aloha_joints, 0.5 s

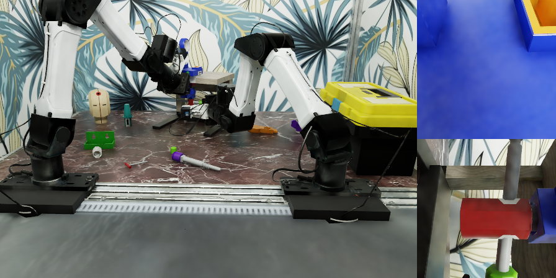R joints 32 139 65 76 6 -91, 506 -14 85, 90 43 1, -1 -1 100, 29. L joints -31 106 62 16 -8 -3, 459 53 141, 81 -34 -48, -39 -92 -1, 26. Camera -658 -73 354, 95 4 -32, 4 -100 0
[-0.543, 1.843, 1.081, 0.274, -0.148, -0.061, 0.27, 0.554, 2.423, 1.127, 1.322, 0.113, -1.584, 0.30]

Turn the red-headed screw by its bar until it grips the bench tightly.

[-0.543, 1.843, 1.081, 0.274, -0.148, -0.061, 0.00, 0.609, 2.386, 1.119, 1.286, 0.276, -1.580, 0.30]
